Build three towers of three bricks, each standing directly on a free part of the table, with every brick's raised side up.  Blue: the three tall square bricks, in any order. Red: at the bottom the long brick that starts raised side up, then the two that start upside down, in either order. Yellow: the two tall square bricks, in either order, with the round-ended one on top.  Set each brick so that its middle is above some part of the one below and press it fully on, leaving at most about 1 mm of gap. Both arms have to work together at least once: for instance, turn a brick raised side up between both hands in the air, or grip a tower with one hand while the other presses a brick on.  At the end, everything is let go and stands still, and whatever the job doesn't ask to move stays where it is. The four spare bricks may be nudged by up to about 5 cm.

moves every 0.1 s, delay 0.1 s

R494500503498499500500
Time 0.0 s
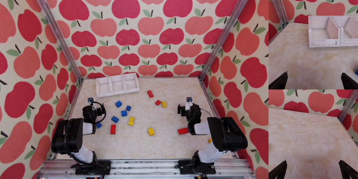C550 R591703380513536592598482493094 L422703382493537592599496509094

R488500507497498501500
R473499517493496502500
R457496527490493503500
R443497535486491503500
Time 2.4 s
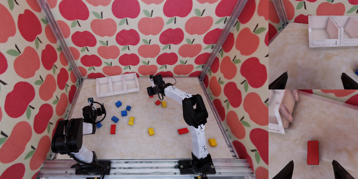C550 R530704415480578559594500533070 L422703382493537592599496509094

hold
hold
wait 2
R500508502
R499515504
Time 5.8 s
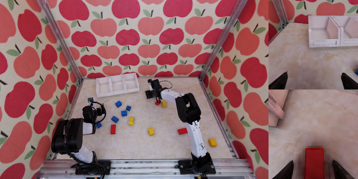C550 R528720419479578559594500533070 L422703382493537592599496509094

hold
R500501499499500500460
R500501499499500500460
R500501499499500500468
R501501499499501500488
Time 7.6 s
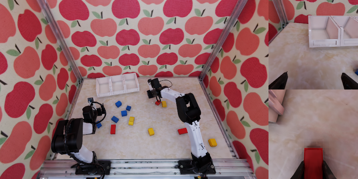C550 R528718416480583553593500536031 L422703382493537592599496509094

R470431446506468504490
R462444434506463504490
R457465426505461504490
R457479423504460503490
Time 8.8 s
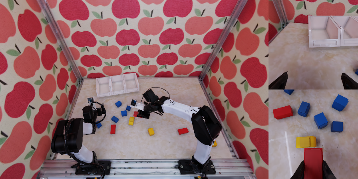C550 R497700352441581506516504599031 L422703382493537592599496509094

R469491422502462505490
R471500423501462505490
R477517437501465506490
R484534450500467505490
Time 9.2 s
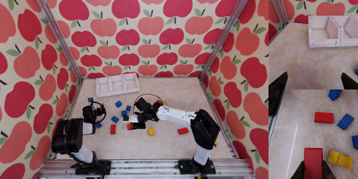C550 R488700332441580487483503599031 L422703382493537592599496509094

R492544468499472504490
R494543480500476504490
R495525489501483507490
R494512492502488508490
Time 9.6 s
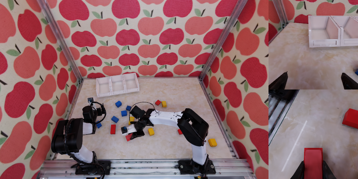C550 R486717323449581470458506591031 L422703382493537592599496509094

R494503494501492508490
R495502495500495507490
R496504494499496505490
R498505494499497504490
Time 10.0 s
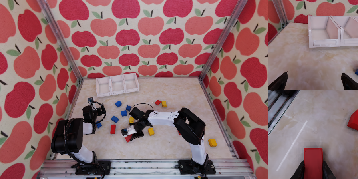C550 R485718323447579470454503589031 L422703382493537592599496509094

R498504494499497504490
R498503494498497504490
R498501494498498504490
R498501494498498504490
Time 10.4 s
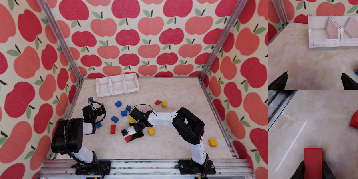C550 R485720323447579470453502588031 L422703382493537592599496509094

R499500494498498503490
R500500494498498502490
R500500493498498502528
R500500494498498502528
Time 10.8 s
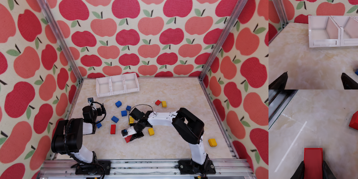C550 R485720323446579470453502588034 L422703382493537592599496509094

R500500494498498502519
R499499496
R499499497
hold
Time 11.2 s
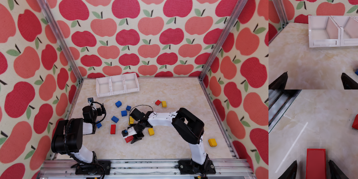C550 R485720321446577468452503588057 L422703382493537592599496509094

hold
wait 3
L500495498
L501490496
R500493500 L501474489499500500500
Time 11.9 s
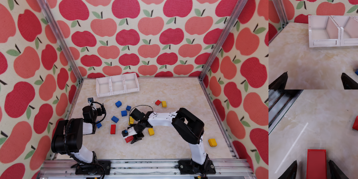C550 R485720321445577467452503588057 L423703381493538592599496509094

R500487500 L502459483
R493473505501502499500 L503443476498500501500
R485458510502504498500 L504438471495499501500
R466453523504515493505 L504440468491499501486
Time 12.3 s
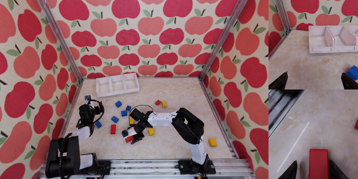C550 R483717321446577466452504587057 L423682376492531595599496509094

R455459532506526487505 L504446464487499500486
R455476535505532481510 L505455462484499500482
R462498535503535477507 L505458461483499500489
R476511532501534476510 L505461462484499500485
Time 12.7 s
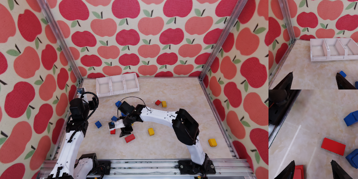C550 R466703329445581481467499594067 L424659369491531594599497511073

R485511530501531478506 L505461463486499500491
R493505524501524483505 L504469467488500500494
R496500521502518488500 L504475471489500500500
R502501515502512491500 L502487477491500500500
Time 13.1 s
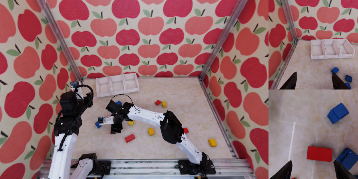C550 R456706337456590494491503600076 L425640359490538592599498511061

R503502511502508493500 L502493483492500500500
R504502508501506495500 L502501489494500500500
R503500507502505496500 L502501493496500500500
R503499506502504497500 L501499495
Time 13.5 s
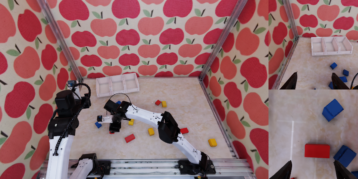C550 R456706338460592495496504600076 L425638355490543590599499512061

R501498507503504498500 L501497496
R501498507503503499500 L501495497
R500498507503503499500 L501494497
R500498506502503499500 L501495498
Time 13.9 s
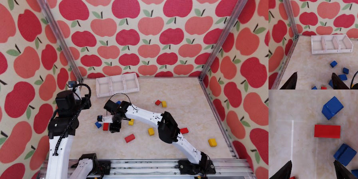C550 R457706338461592496497503600076 L426638355490544589599499512061

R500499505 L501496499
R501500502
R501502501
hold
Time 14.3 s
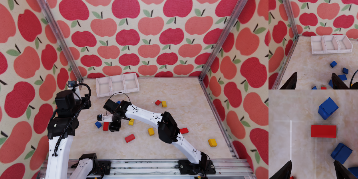C550 R457706340462592498499502600076 L426638355490544589599499512061

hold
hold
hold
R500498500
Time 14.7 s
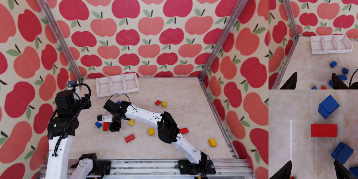C550 R457706340462593498499502600076 L426638355490544589599499512061

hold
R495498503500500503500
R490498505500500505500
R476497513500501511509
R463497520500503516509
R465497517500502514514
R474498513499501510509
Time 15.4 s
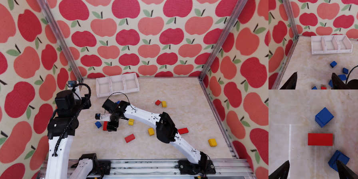C550 R449707343454589500500501600089 L426638355490544589599499512061

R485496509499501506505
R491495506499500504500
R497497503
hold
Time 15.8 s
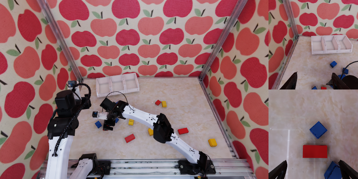C550 R444705345449586501501499600093 L426638355490544589599499512061

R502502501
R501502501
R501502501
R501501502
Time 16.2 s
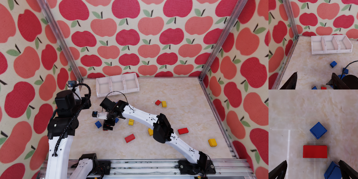C550 R444705345449586500501500600093 L426638355490544589599499512061

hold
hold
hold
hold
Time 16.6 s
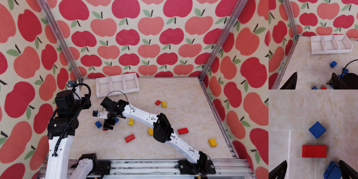C550 R445705345449586499501501600093 L426638355490544589599499512061

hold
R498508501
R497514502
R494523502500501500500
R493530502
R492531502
